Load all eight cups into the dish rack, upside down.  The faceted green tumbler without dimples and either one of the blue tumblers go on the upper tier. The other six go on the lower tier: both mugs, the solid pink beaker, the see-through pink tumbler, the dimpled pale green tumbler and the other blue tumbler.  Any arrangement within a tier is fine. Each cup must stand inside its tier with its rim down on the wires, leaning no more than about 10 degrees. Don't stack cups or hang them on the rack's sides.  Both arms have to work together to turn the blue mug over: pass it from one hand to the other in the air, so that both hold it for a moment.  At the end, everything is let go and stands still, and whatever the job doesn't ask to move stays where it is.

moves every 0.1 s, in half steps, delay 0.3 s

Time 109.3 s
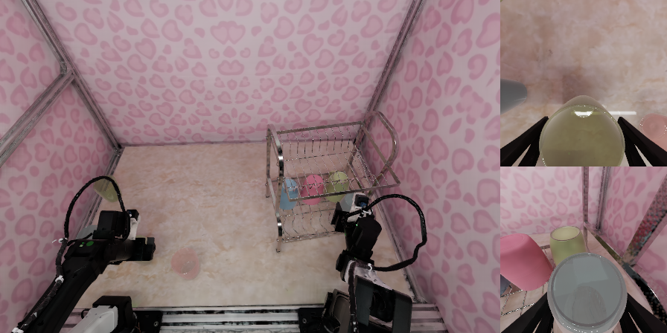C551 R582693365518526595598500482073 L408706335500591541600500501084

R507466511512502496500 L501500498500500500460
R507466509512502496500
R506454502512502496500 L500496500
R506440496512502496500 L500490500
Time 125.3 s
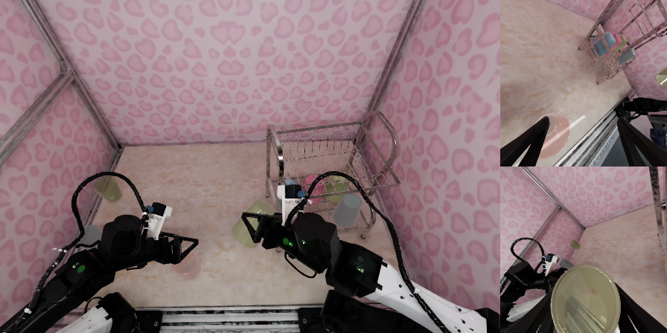C551 R504645328431528567566563542068 L454676328566559547576448460093

R565564499515504465490 L471544476493512540500
R565558503520504465490 L469546474492514544500
R562558511522506465490 L466548472492514548500
R550556510518504468490 L465546474492514544500
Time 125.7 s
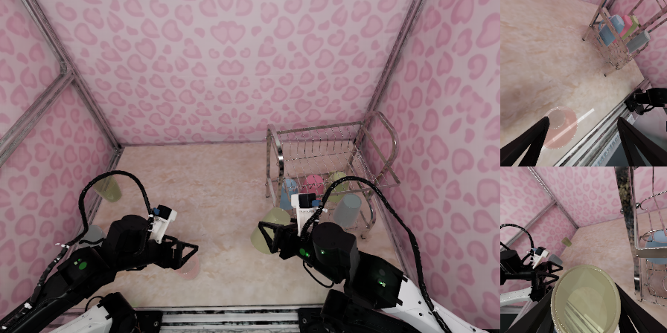C551 R515652327437531571575549545068 L453679325560567544579459455093

R546556515518504468490 L459544472493514547500
R544552519521504467490 L455542472494516549500
R538544519519504473490 L459538472494514545500
R530534518518502475490 L458536476495514543500
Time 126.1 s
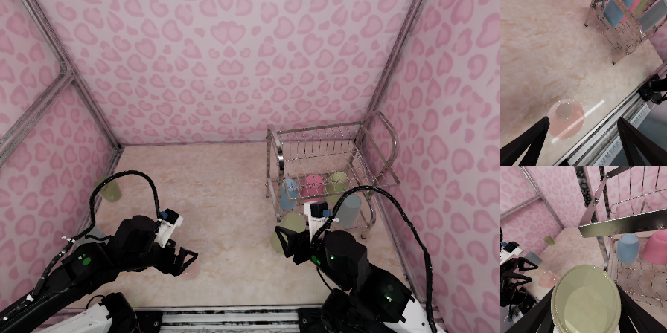C551 R524660330447533578584534543068 L451682323552575540581471449093

R523520519519500479490 L457534477494510538500
R520516520520500482490 L459530478493510536500
R515508516519500488490 L463528480492508531500
R508498514518496492490 L464526482493506529500
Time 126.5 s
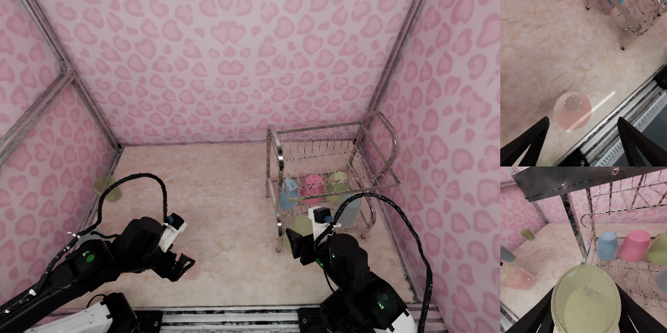C551 R533670334459537584591516538068 L449685321542583537580486442093

R504492512517496494490 L466524483492504527500
R504490512515498495490 L468522484493504523500
R503492510514498497490 L470520484492502521500
R503490510514498497490 L470520482492502521500
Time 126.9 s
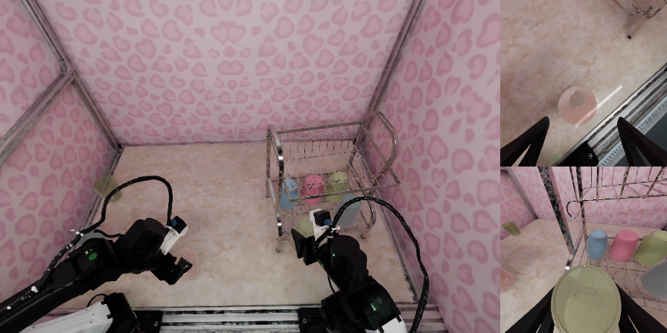C551 R537675336465536587594507535068 L447686320536586536578493438093

R505492510513500499490 L472520483492502521500
R505492510513500499490 L472520483492502521500
R501488509511498500490 L471520485492500521500
R498484506510498502490 L473518486491500518500
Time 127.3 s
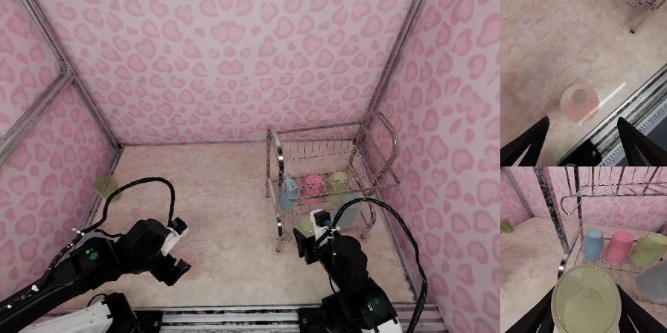C551 R539676338468535588594502533068 L446687320534587536577496436093

R492480504509496504490 L473516486492498516500
R490482503509496504490 L475516486492498514500
R492482504509496505490 L477516487493498512500
R492484504509496505490 L483512489494498511500
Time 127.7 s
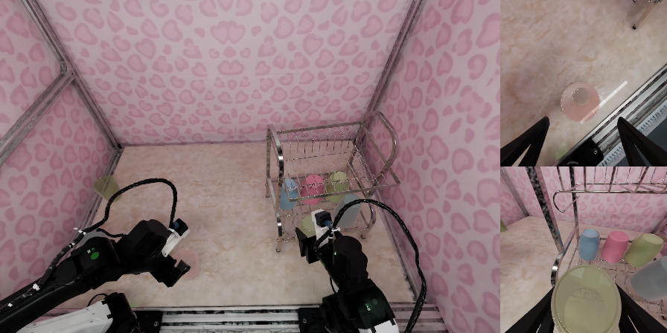C551 R541677338470535589595499532068 L446687319532588535577498436093

R493486502507496505490 L489510494495500507500
R496490500 L495506496
R497494501
hold
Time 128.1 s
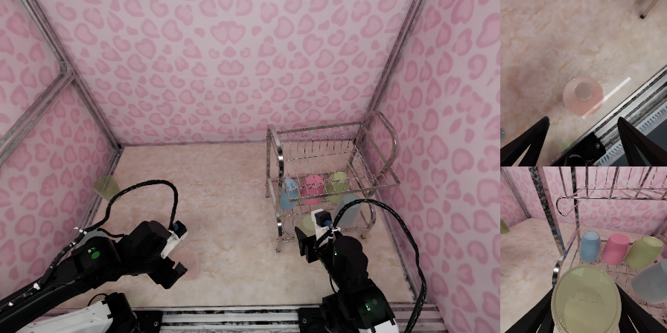C551 R540676339469532589594500533068 L443689318527590533577500436093

hold
hold
hold
hold
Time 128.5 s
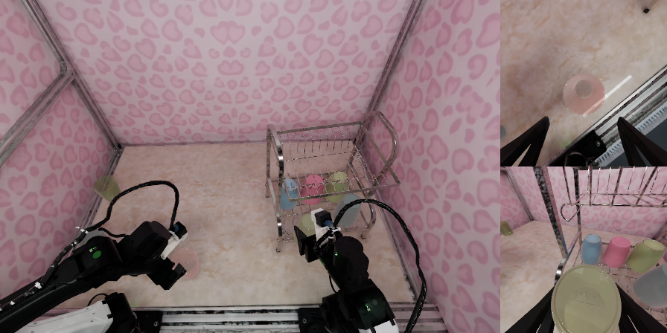C551 R539675339467530590594500534068 L443689318526591532577501436093

R498510510 L506502507
R494516521498498499490 L512506513
R490530539499494497490 L525512524
R485536552499490497490 L536520535501500496500
R477534566503486499490 L547528545503500493500
R471520572508482501490 L551534551505500491500
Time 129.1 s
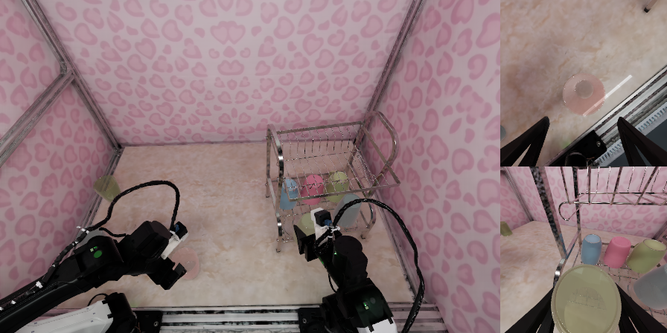C551 R539676341468531590594500534068 L443690318526591532577501436093

R466504579515482501490 L541548543505502493500
R469490576518482503490 L531558531503502493500
R476476559521486501490 L521544519503502493500
R485488535519490501490 L512534507503502493500
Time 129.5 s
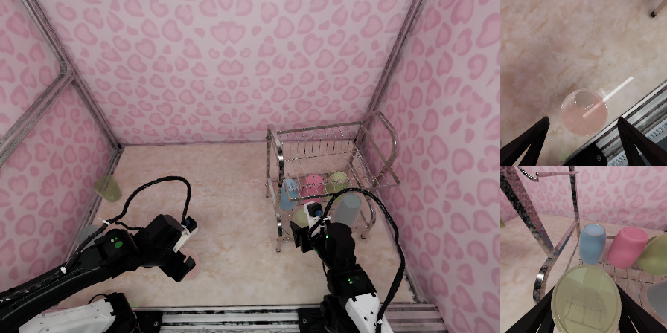C551 R537688352464538585593502538068 L449696325524592532577502436093

R487494517519492501490 L507528498502502494500
R490508509515494501490 L499530491
R494520504506496500490 L495526490
R496514505506498500490 L498520493
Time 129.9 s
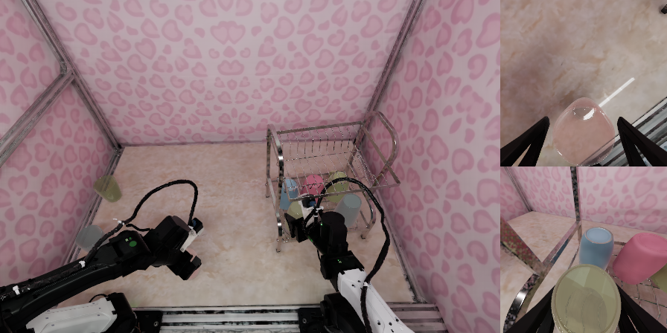C551 R534689359460534585591501542068 L450702327525591532577502436093

R499506504506498500490 L498518493
R499508504 L499518491
R497512501 L497518490
R496516499 L495518490499500497500
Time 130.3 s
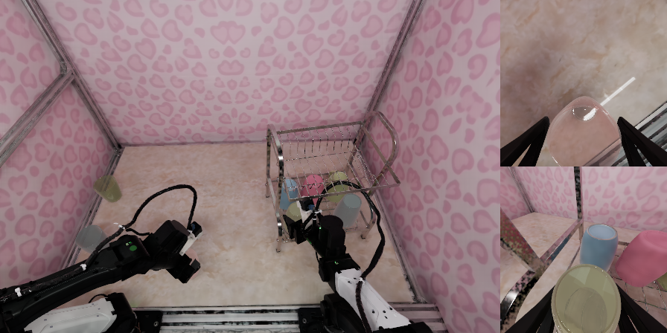C551 R534693359459532585590500543068 L449705325525591532577502436093

R497516497 L497518490
R498512499 L498514493
R499512497 L500512494
R499512497 L501508496
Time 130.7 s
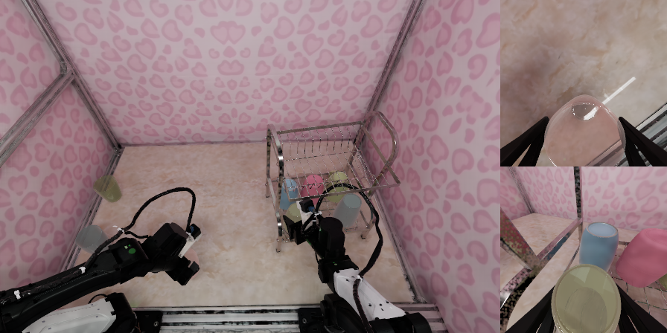C551 R534694359459530586590500543068 L448706324525591532577502436093

R499512497 L501510496
R499512497 L501510496
R499512497 L502510494
R499512497 L501508496
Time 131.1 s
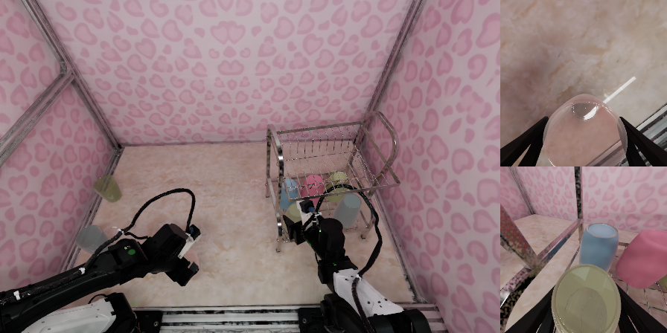C551 R534694359459529586590500543068 L448706324525591532577502436093

R500512496 L503502497
R500510496 L504500500
R500510496
R500510496
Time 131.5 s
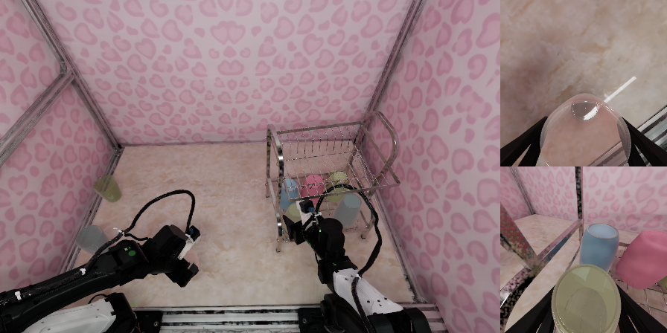C551 R534694360458529586590499544068 L447708324525591532577502436093

R500510496
R500510496
R501510496
R501510496496500499514 L499502497499500502460
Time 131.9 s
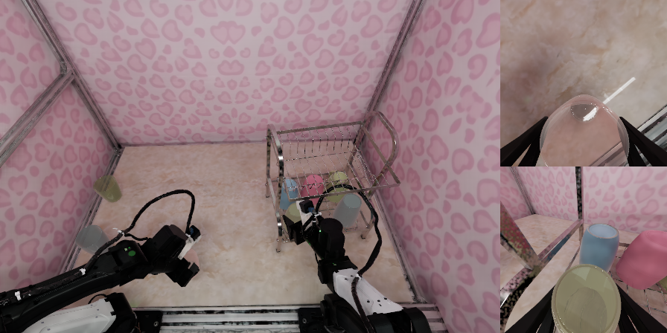C551 R534694360458529586590499544068 L448707324526591533577501436093

R501510498496500499513 L499502497499500502460
R499510497496500499512 L498502499499500502460
R499496502 L498502499497500501460
R500488506 L498502499497500501460
R502486507
